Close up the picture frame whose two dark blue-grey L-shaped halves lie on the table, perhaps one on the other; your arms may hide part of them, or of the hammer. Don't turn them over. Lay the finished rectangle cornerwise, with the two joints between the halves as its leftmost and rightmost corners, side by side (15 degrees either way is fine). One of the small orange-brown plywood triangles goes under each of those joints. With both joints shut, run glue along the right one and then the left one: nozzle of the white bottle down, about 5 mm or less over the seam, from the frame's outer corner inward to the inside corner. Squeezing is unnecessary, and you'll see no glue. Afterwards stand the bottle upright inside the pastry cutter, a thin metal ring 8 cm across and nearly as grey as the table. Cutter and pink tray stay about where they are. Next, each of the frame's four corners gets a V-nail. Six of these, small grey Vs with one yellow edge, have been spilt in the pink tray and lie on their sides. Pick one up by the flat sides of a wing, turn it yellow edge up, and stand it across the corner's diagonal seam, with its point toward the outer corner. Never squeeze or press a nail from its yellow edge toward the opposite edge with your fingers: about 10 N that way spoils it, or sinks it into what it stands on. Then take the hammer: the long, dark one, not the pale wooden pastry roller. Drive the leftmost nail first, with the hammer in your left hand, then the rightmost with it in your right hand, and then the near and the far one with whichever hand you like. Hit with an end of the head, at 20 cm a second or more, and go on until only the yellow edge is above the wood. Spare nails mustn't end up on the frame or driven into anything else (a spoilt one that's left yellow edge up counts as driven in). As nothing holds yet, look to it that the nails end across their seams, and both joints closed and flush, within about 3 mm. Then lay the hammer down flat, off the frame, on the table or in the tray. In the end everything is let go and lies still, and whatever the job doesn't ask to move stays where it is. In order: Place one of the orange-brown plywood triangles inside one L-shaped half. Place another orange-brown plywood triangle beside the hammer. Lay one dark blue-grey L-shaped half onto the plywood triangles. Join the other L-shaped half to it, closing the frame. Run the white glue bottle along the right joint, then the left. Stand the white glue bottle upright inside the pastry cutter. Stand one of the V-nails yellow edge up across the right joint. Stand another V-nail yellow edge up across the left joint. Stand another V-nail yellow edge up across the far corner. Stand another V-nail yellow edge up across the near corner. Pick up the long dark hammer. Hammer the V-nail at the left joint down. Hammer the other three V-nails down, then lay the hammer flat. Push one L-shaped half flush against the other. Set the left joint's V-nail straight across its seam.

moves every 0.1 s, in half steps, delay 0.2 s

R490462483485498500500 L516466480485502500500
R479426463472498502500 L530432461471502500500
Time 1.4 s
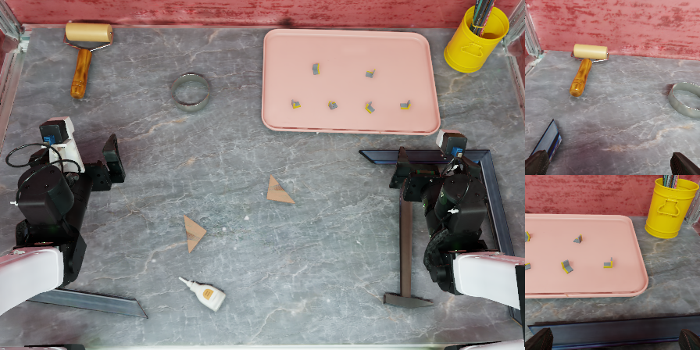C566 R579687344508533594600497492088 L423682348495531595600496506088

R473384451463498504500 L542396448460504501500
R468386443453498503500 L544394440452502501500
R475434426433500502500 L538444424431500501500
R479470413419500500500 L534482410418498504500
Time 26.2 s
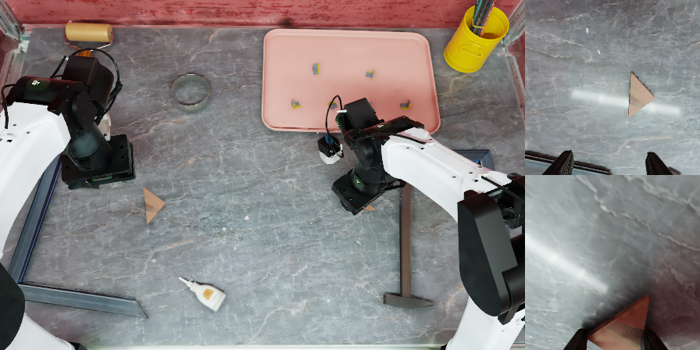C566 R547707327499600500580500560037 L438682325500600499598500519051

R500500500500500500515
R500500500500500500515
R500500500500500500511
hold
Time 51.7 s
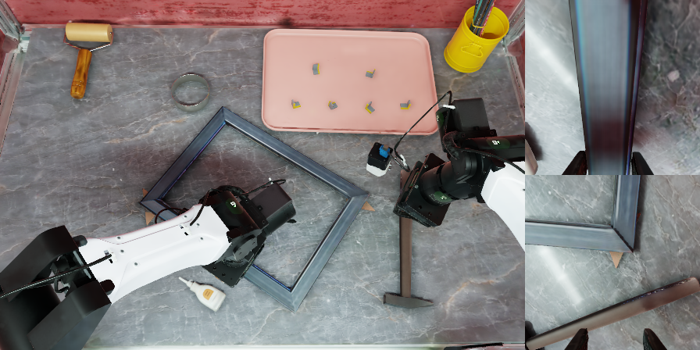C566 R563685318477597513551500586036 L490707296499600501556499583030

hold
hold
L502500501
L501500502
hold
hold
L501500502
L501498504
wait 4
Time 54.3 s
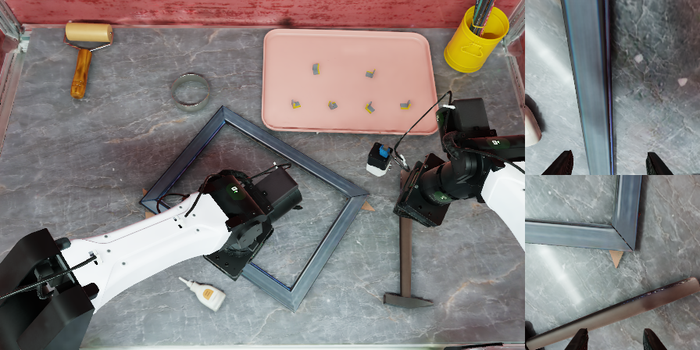C566 R563685318477597513551500586036 L493697298501600502560498580052

L481488472489572509500
L486488475490574507500
L488488476490576507500
L490488476490578507500
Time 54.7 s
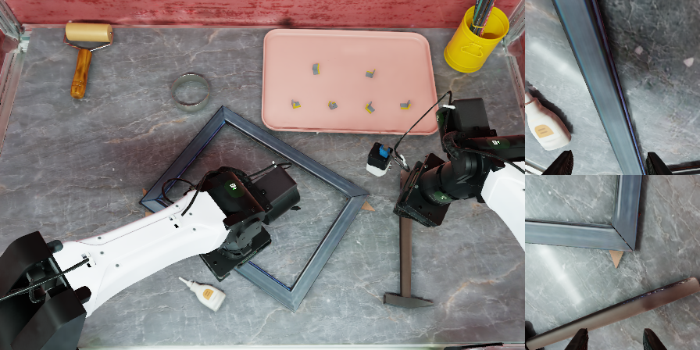C566 R563685318477597513551500586036 L490695295496600498580505559052

L491492474489578509500
L491494474489580509500
L490498476488578511500
L488500478488578511500
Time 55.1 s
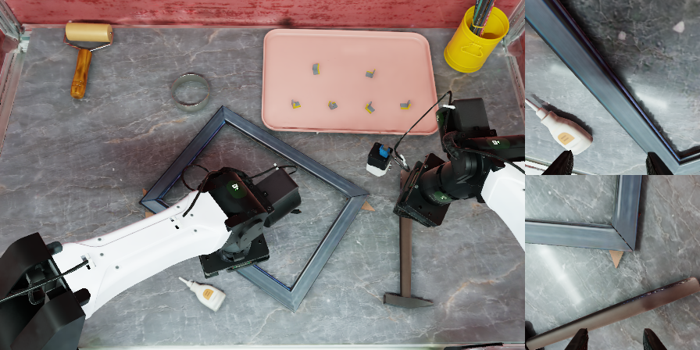C566 R563685318477597513551500586036 L488694293492600496596509527052

L487500480490578512500
L485498479490580512505
L485498481492580512505
L484500483492580512500
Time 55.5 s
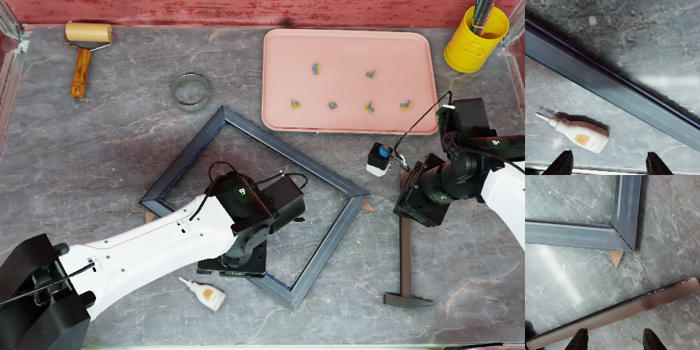C566 R563685318477597513551500586036 L488694290488599494599511490053

L484500485492578512500
L484502485492578514500
L482502482492578514500
L482502482492578514500
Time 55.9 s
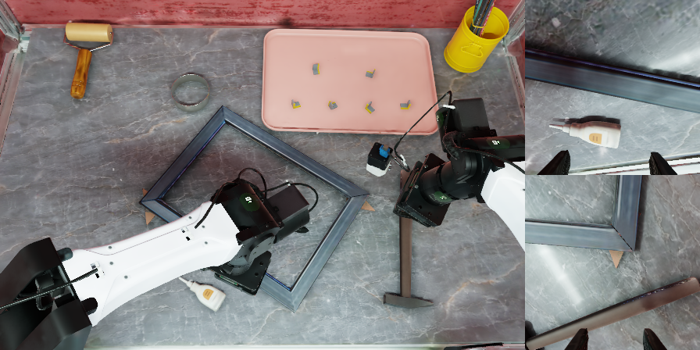C566 R563685318477597513551500586036 L487694288484599495588512454056

L482502482492578514500
L478502481494578515500
L476504481494578515500
L476504481492578514500
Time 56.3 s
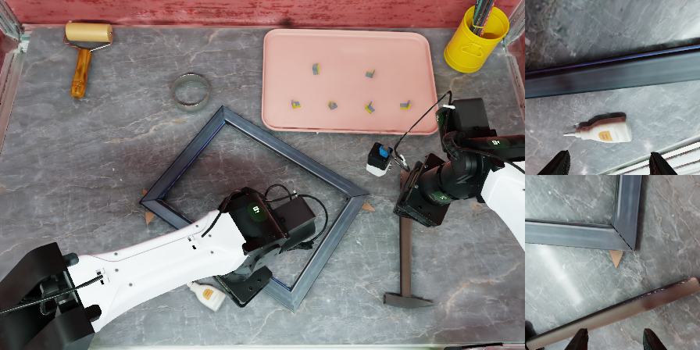C566 R563685318477597513551500586036 L486694286480598498565512425056

L480498484492578512500
L481494486493578510500
L482494484493578510500
L484492485495578509500
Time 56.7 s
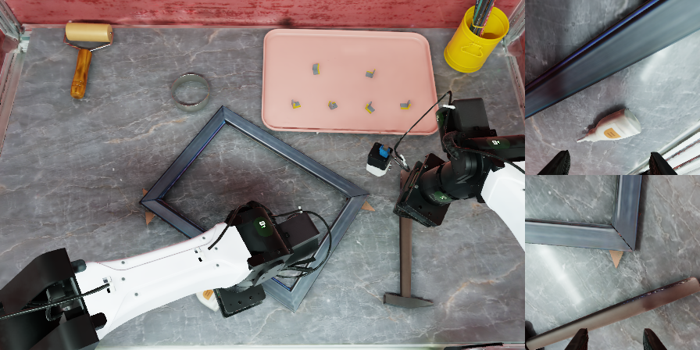C566 R563685318477597513551500586036 L485696283474597502532511406056

L485490485496578507500
L487490488494578507505
L489490488495578505505
L492490491495570503500
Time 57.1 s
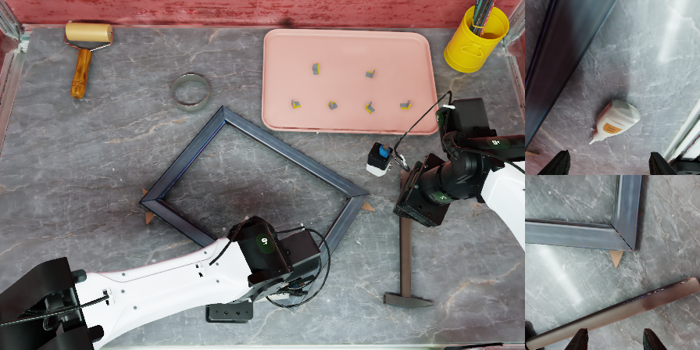C566 R563685318477597513551500586036 L482696281471596507495506400058

L492492491497562503500
L495492495498548501500
L495492495499538502500
L497492497500526500500
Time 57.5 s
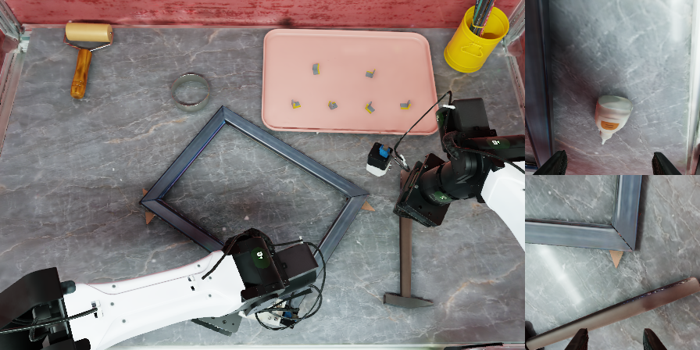C566 R563685318477597513551500586036 L481696280473595512464501407061

L497492497502516499500
L497492497502510499500
L495492496502506499500
L495492496
